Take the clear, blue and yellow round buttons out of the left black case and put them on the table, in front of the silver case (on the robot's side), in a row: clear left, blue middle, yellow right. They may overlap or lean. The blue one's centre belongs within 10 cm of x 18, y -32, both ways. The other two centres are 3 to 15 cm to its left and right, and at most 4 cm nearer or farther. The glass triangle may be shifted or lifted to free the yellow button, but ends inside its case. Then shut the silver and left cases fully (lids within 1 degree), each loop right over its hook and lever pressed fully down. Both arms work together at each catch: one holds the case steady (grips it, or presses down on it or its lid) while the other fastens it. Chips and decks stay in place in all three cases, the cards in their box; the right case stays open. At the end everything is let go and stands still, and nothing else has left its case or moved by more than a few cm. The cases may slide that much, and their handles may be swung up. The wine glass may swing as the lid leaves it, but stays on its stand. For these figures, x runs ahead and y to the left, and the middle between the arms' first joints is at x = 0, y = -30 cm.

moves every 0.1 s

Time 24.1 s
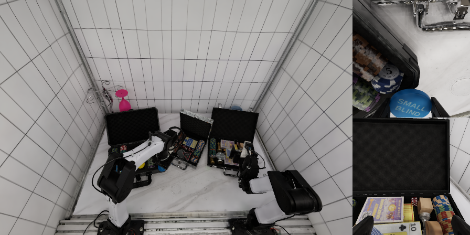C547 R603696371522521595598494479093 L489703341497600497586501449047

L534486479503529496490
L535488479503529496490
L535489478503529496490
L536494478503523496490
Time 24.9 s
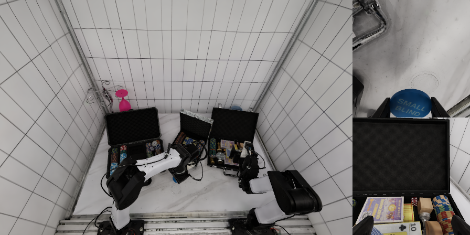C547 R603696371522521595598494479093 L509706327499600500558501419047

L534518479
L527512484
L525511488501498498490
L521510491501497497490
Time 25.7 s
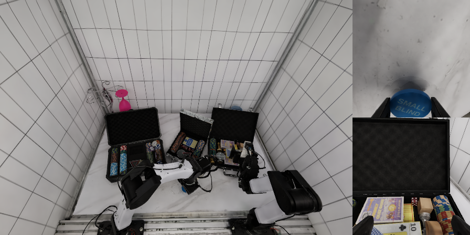C547 R603696371522521595598494479093 L521717319498600500558501419047

L507506499
L506506499
L506505499
L505505498
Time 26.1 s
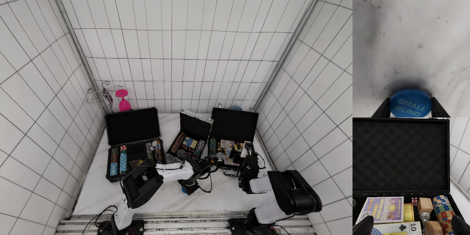C547 R603696371522521595598494479093 L521721319499600500559501419047

L506505498
L505502498
L506500499
L505500498
L505500498
L504500498
L504500498
L504500498
L504500498
L504500498
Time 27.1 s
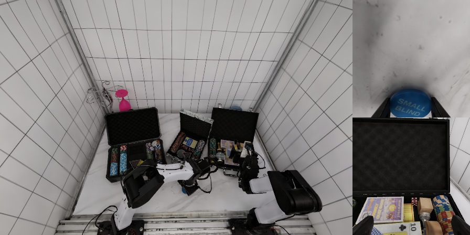C547 R603696371522521595598494479093 L521722319499600500559501420047

L504500498500501499524
L504500498500501499524
L504500497500501499516
L504500497
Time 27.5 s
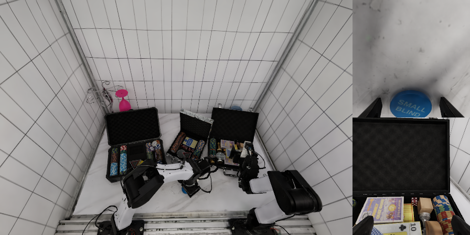C547 R603696371522521595598494479093 L521722320500600501559501420069

L504500497
L503500497
L502489497
L501478498
L488467503
L475457511
L461448517
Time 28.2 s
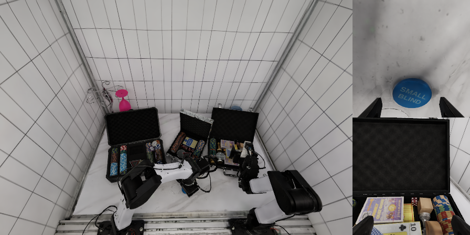C547 R603696371522521595598494479093 L518717320499600499559500420069

L450444522
L446454518501504500500
L448466514500508501500
L452475510499511502500
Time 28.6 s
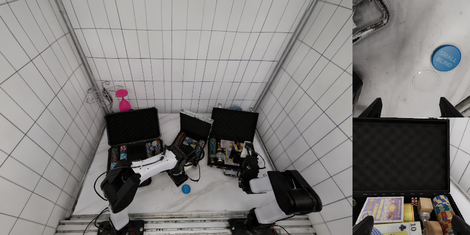C547 R603696371522521595598494479093 L504706327501600501560500420069

L453481511500513501500
L454483512500515500500
L455484513501516499500
L456484514501518499500
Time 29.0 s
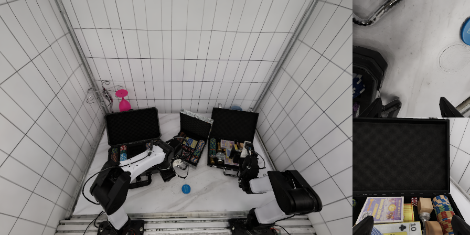C547 R603696371522521595598494479093 L489704332499600499552500415069

L456485513501519499500
L457486512501519499500
L456486512501519499500
L456486512502519499500
